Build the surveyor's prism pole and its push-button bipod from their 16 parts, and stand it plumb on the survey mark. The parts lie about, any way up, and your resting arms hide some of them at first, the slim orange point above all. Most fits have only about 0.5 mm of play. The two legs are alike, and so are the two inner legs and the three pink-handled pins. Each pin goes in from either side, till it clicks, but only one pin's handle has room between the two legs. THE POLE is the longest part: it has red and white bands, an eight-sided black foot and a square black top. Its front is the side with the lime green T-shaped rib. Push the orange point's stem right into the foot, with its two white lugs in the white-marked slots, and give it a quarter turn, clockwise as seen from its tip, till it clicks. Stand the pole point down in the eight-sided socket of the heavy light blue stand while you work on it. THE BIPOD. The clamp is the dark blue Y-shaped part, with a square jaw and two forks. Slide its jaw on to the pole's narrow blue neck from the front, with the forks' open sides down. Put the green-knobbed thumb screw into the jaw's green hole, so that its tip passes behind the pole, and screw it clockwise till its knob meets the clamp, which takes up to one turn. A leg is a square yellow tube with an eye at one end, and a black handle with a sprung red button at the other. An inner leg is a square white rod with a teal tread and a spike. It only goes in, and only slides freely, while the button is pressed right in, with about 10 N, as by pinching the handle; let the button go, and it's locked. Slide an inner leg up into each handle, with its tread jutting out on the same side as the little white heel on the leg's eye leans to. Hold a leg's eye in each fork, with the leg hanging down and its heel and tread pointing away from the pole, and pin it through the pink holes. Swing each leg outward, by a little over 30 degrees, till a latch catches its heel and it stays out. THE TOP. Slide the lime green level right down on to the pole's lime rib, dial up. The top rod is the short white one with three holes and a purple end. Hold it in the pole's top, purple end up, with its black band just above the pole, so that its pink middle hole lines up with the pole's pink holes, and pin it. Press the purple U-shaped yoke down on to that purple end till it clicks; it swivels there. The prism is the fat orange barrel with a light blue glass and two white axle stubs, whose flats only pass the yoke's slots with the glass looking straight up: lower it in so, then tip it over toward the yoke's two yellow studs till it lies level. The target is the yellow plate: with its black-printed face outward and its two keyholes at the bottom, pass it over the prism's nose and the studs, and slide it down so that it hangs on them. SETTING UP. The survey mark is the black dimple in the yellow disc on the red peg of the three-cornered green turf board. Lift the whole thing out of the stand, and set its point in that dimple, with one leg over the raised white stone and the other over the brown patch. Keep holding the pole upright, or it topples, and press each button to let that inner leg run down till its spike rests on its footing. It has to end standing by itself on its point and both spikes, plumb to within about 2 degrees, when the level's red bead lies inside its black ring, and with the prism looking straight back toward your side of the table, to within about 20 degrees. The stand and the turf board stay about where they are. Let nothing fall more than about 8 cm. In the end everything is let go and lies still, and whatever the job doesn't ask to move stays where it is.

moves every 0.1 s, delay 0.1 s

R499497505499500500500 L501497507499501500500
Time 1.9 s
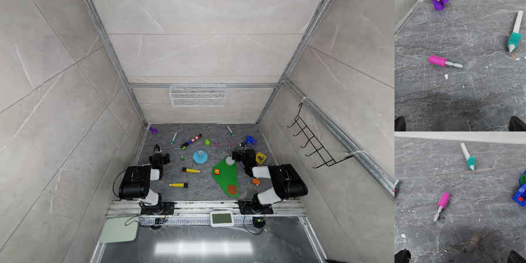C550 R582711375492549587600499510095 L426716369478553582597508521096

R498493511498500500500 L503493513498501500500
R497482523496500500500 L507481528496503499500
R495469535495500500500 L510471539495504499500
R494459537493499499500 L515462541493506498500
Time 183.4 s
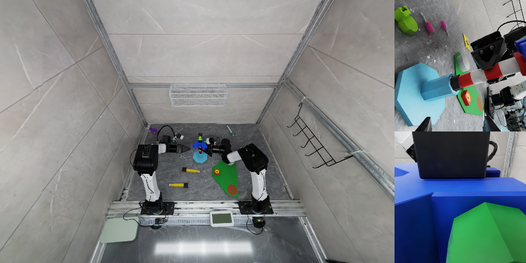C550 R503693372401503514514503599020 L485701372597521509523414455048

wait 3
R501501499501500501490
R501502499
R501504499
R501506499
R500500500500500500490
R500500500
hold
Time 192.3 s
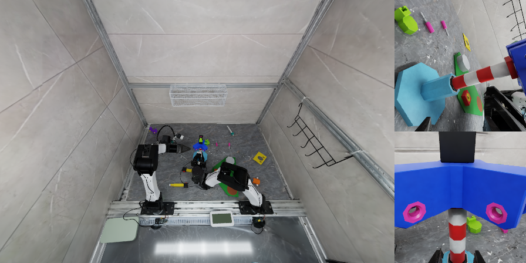C550 R505697363513500599599499487031 L485701372597521509523414455048

R501496514
R501497514
R501498514
R501499513
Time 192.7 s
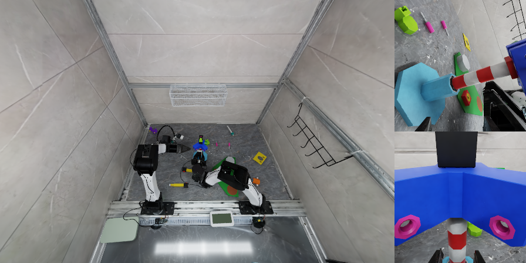C550 R506696366513500599599500487031 L485701372597521509523414455048

R501499513
R501500513
R500500513
R501501514
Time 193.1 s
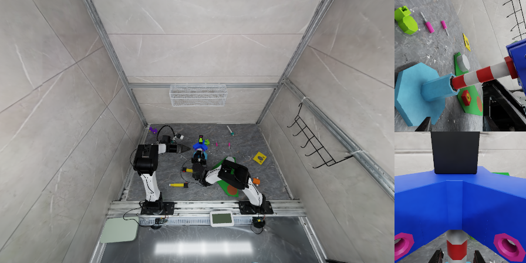C550 R506695368513500599599500487031 L485701372597521509523414455048

R501501514500501500500
R501503513
R501503511
R501502510
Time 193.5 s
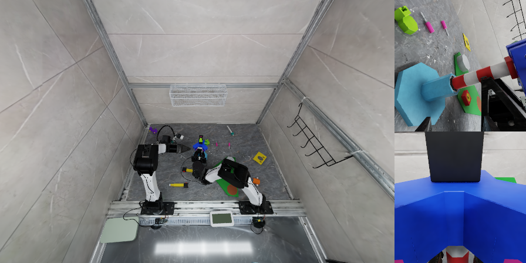C550 R506695371514500599599501486031 L485701372597521509523414455048

R500501508
R500501508
R501502507
R501502506
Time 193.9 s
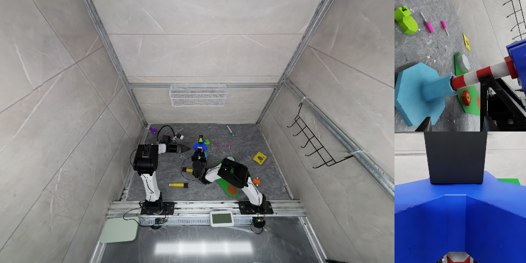C550 R506695371514500599599501486031 L485701372597521509523414455048

R501502506
R501502506
R501502505
R501502503
hold
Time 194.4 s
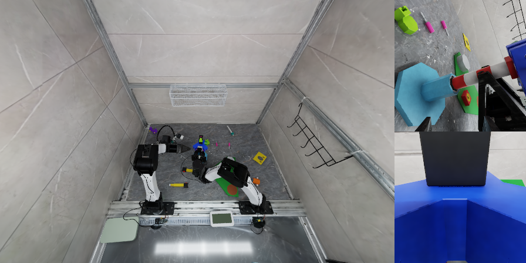C550 R506695373514500599599501486031 L485701372597521509523414455048

hold
hold
hold
R500500500500500501468
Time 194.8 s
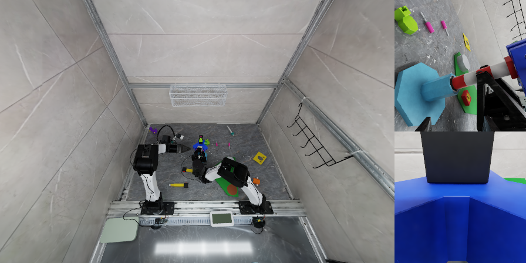C550 R506696373514500599599500486031 L485701372597521509523414455048

R500500500500500501468
R499500500500499501481
R499500500500499501481
R499500500500499501481
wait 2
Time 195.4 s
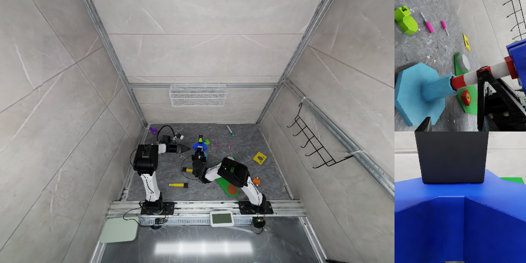C550 R506696373515500599599500485020 L485701372597521509523414455048

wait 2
R500499500
R500497500500500501490
R500495500
R500492500501500503490
R500490500501499504490
R500487500502499505490
R500486500502499505490
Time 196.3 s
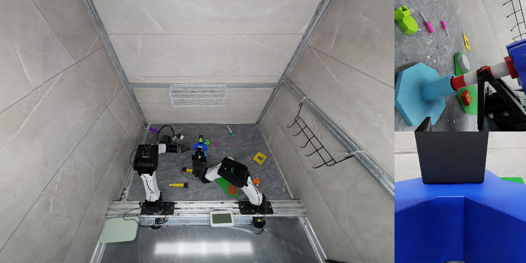C550 R507696373515501599599501485020 L485701372597521509523414455048

R500484499502499506490
R500484499502499506490
R500484500502499505490
R500485499503499505490
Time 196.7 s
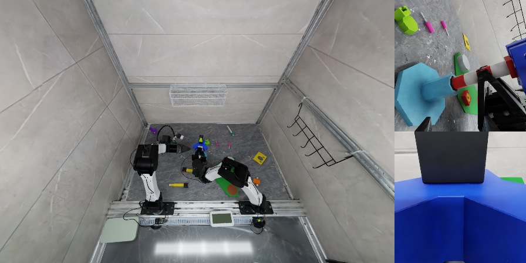C550 R507696373515501599599502485020 L485701372597521509523414455048

R500485499503499505490
R500484499503499505490
R500484499503499505490
R500484499503499505490
R500483499503499505490
R500482499503500505490
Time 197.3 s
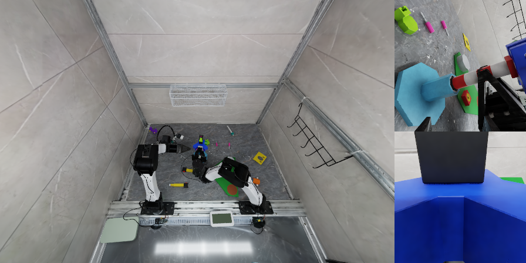C550 R507695373514501599599502486020 L485701372597521509523414455048

R500481499502500504490
R500482499502500504490
R500481500502501504490
R500482500502501503490
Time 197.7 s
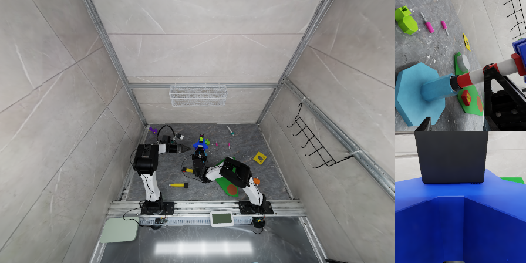C550 R507693373514501599599503486020 L485701372597521509523414455048

R499483500502501503490
R499482500502501503490
R499481500502501503490
R499481500502501503490
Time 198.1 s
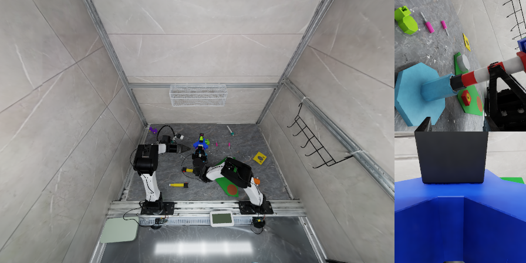C550 R507690373513501599599503487020 L485701372597521509523414455048

R499481500502501503490
R499483500501501503490
R500484500
R500488500
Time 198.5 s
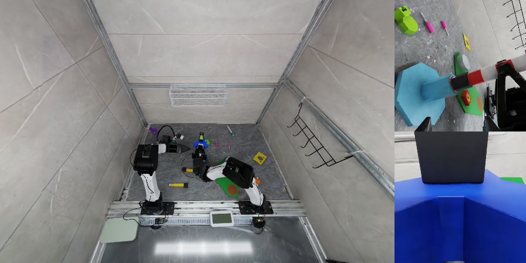C550 R506688373512500599599504488020 L485701372597521509523414455048

R500490500
R500492500
R500492500
R500492500
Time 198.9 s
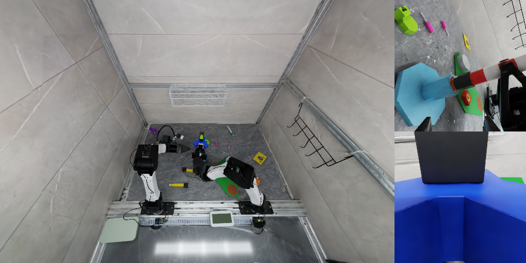C550 R506687373512501599599504488020 L485701372597521509523414455048

R500492500
R501492500
R501493500
R501495500
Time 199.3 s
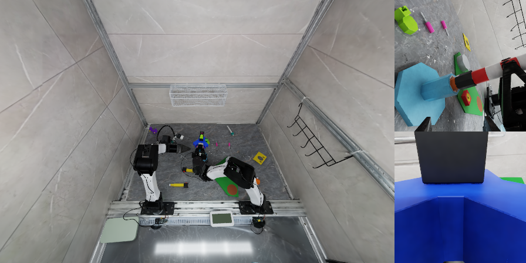C550 R507686373514501599599505486020 L485701372597521509523414455048

R500498500
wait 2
R499499500500499499490
R499499501499499498490
R499499501499496496490
R498499501499492495490
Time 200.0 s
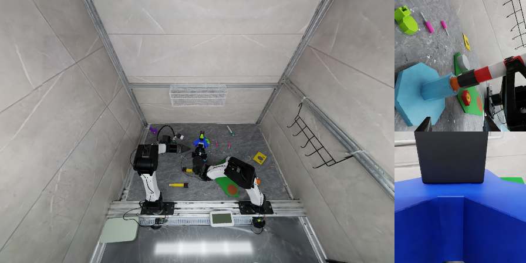C550 R507685373514500599599505486020 L485701372597521509523414455048

R497501500499488495490
R497504500499484496490
R498507500500482497490
R499510500500482496490
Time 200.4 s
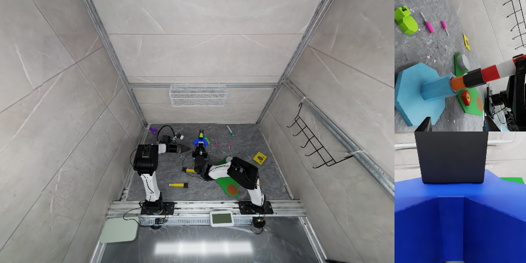C550 R505682373502500600600504498020 L485701372597521509523414455048

R500511500500482496490
R499510500500481496490
R499507499500481497490
R498508498500481497490
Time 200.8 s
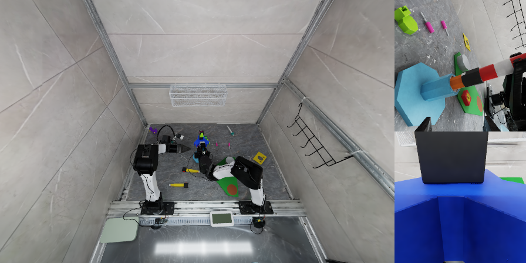C550 R506683374485500599599503515020 L485701372597521509523414455048

R498508497500481497490
R498508497500481497490
R498508496500481498490
R498508496501481498490
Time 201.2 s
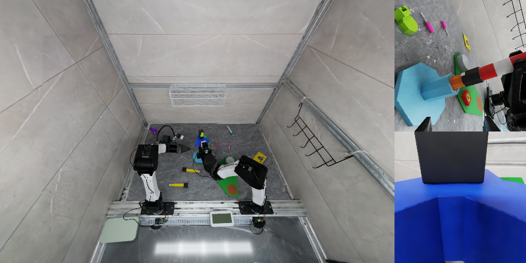C550 R505683374470500595595503530020 L485701372597521509523414455048

R498508496501481498490
R499508495501481498490
R498508495500481498490
R498509494500482498490
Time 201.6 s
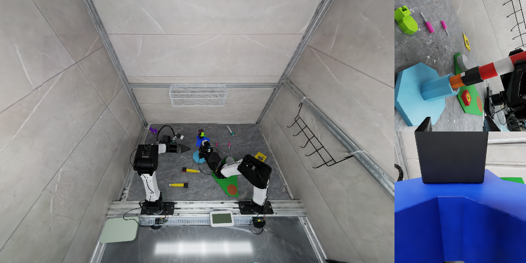C550 R505683374452500588588502548020 L485701372597521509523414455048

R499509494500485498490
R499509494501488499490
R499509494501491499490
R499509494500494499490
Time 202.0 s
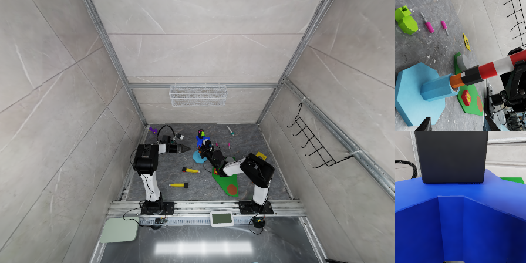C550 R505683374444500583583502556020 L485701372597521509523414455048

R499509494500496499490
R500509495500497499490
R500509495500497499490
R500508496
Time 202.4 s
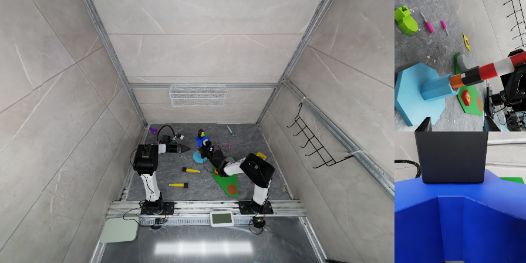C550 R504683374441500581581502559020 L485701372597521509523414455048

R501508498
R502508500
R502508501
R502508501
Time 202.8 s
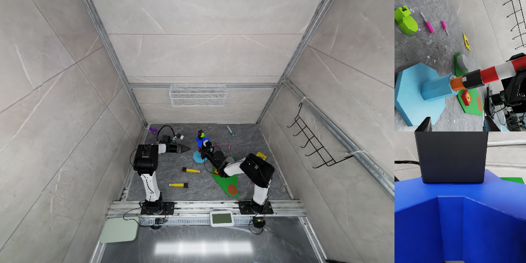C550 R504683372439499579579502561020 L485701372597521509523414455048

R502508501
R501507501
R501507501
R501507501
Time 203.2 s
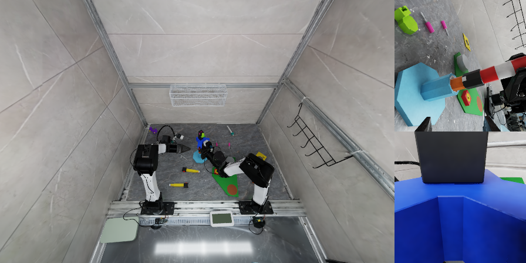C550 R504683372439498579579502561020 L485701372597521509523414455048

R501507501
R501507501
R501506501
R500506501
R500506501
R500506501
R500506500
R500506500
R500506500
R500506500
R500506500
R500502500
R501499501499500500490
hold
R501500501
R501501501499500499490
R501503501
R501505502
R501507502
R501509502
R501511501
R500500500500500500490
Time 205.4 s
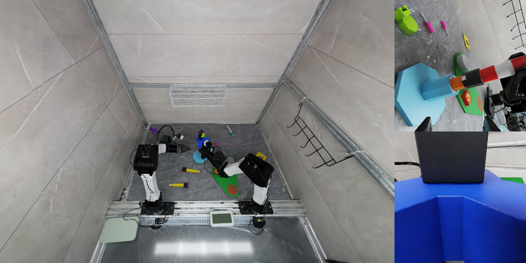C550 R504683373440497580580502560020 L485701372597521509523414455048

hold
R501500499
hold
R501499498
R502498498
R502498497
R503497497
R503496496
R503496497
R503494497
R503493497499500499490
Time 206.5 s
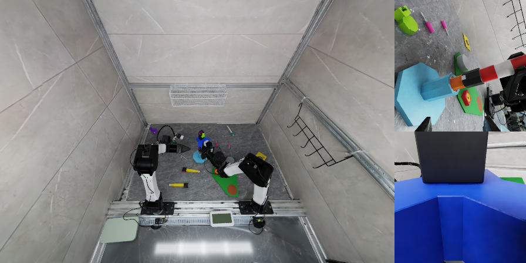C550 R505683373440497580580502560020 L485701372597521509523414455048

R504492497498500498490
R504491498
R503491498
R502482499502500502490
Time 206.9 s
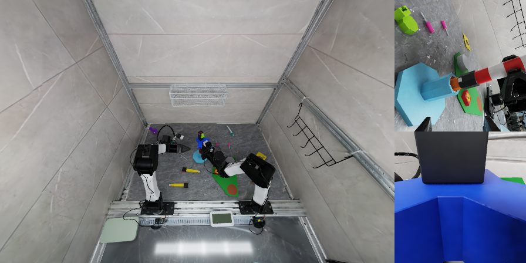C550 R505686372440505580580501560020 L485701372597521509523414455048

R502478499503500504490
R502478499504500504490
R502477499504500504490
R502477499504500504490
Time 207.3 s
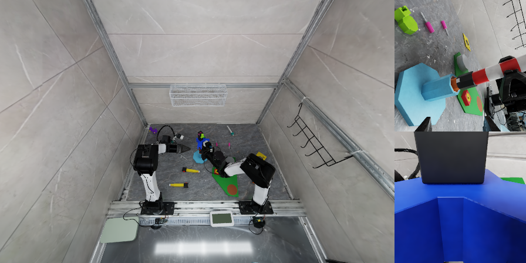C550 R505687372440505580580501560020 L485701372597521509523414455048

R502477499504500504490
R502478499504500505490
R501479499505500505490
R501480499505500505490
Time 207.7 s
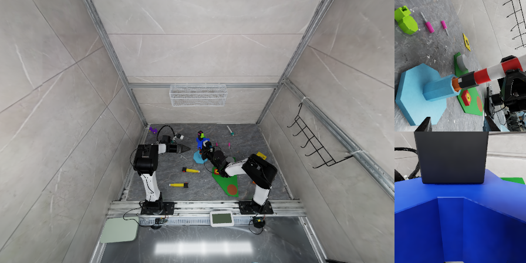C550 R505686372440507580580500560020 L485701372597521509523414455048

R500482499505500505490
R500484500504500505490
R500488500504500504490
R500490500503500503490
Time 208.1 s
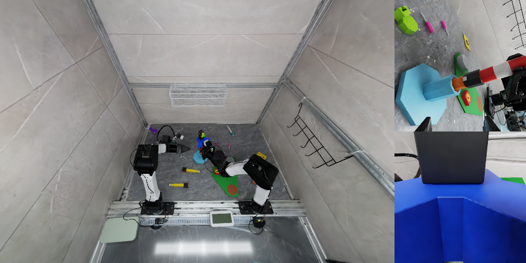C550 R506683372440504580580501560020 L485701372597521509523414455048

R500492500503500503490
R500495500
R500498500
R500501501
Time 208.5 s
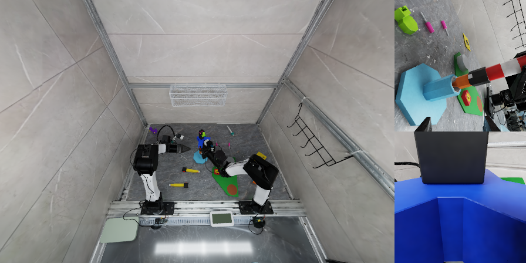C550 R506680372440499580580501560020 L485701372597521509523414455048

R500503501
R499504500
R499504500
R499504500
R500504500
R500504501
R499504500
R501501499
R503498497
R503500497
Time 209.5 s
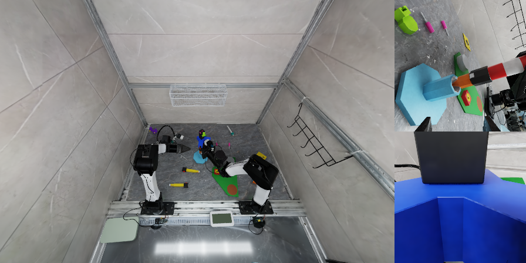C550 R506680372440499580580502560020 L485701372597521509523414455048

R502500497
R501499498
R501499499
R501499499
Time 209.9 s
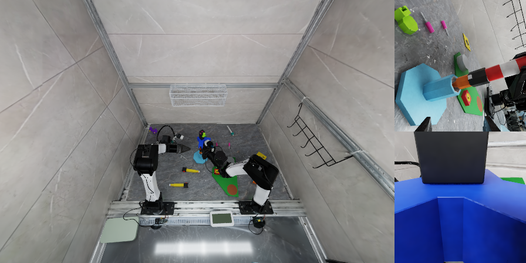C550 R506682371440500580580501560020 L485701372597521509523414455048

R500498499
R500498499
R500498499
R500498499
R500498499
R500498499
R500498499
R500497499
R500497499
R500497499
R500498499
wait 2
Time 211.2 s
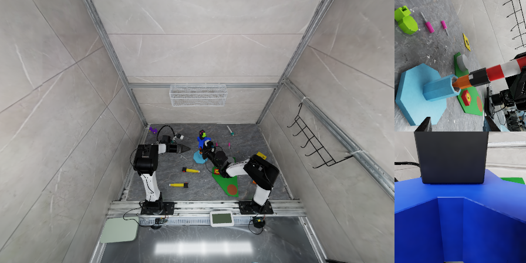C550 R506681371440500580580501560020 L485701372597521509523414455048

hold
R501499499
R502497498
R501498499
R499500501
R498503502
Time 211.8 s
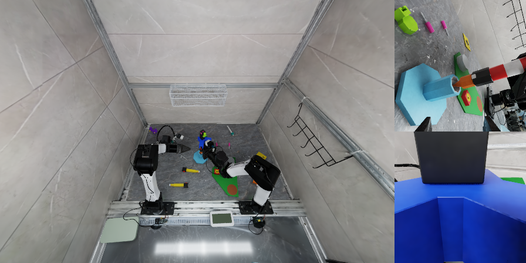C550 R507680371440499580580502560020 L485701372597521509523414455048

R498504502
R498504502
R498504502
R498504502
R498504502
R498504502
R498504502
R498504502
R498503502
R498503502
R498501501
hold
